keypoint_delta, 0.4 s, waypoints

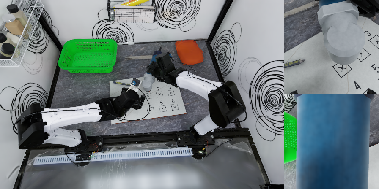R 48 706 536, -39 65 65, 75 63 -18, 58. L -37 692 375, 37 55 74, 88 4 -47, 74. Camera 858, -1 88 47, 100 2 0

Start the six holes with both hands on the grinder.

R503520502526522490457473501 L518495499494489515498493503
